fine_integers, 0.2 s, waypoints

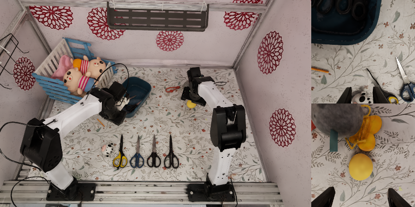R 444 -259 86, 30 -11 -95, -34 -94 0, 79. L 303 121 113, 12 -11 -99, -46 -89 4, 28. Camera -107 -39 918, 53 -2 -85, 0 -100 2
44442,-25936,8648,29959,-5270,4914,7868,30348,12132,11275,29682,-7211,2238,2821

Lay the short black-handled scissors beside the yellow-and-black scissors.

44430,-25955,8652,29910,-5230,4870,7880,34450,12323,11581,29411,-9266,1778,2918
